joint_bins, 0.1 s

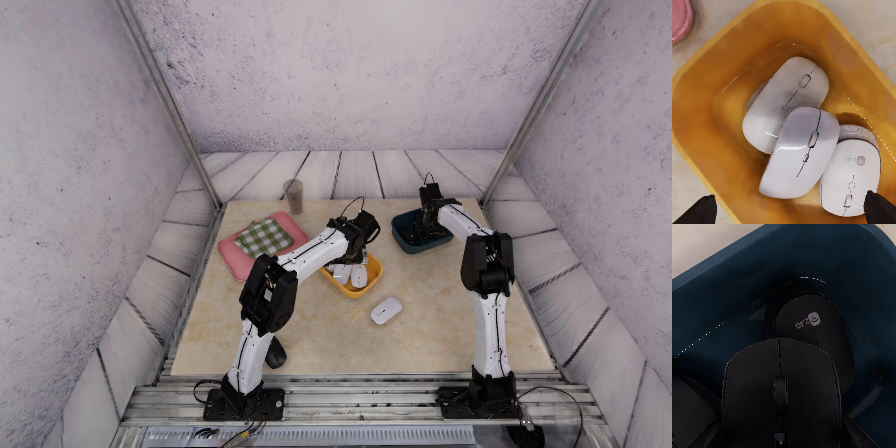R joints 7 135 113 -43 14 16, 559 -287 64, 43 -22 -88, -26 -96 11, 62. L joints -40 121 104 -58 -19 -43, 393 44 112, 39 9 -92, 10 -99 -6, 85. Camera -124 63 885, 65 0 -76, -1 -100 -1

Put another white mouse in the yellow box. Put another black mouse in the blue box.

128 128 128 128 128 128 213 128 120 117 129 129 123 255
